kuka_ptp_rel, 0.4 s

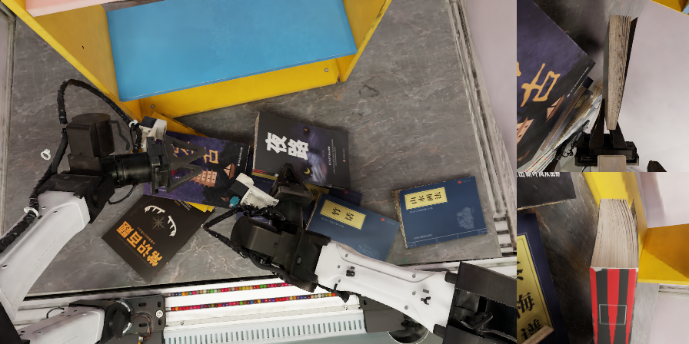R joints 66 95 42 -7 60 -19, 262 -75 93, 89 -13 -43, 38 -32 87, 11. L joints -9 90 43 -5 62 -60, 292 103 129, 12 -92 -37, 38 -30 87, 55. Camera 142 -7 756, 18 -1 -98, -9 -100 0

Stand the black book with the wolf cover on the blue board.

R: PTP_REL {A1 -0.14, A2 0.41, A3 -0.45, A4 0.94, A5 -0.08, A6 -0.18}
R: GRIP(0.0)
L: PTP_REL {A1 -4.39, A2 3.73, A3 3.03, A4 1.35, A5 0.23, A6 -2.33}
L: GRIP(56.3)
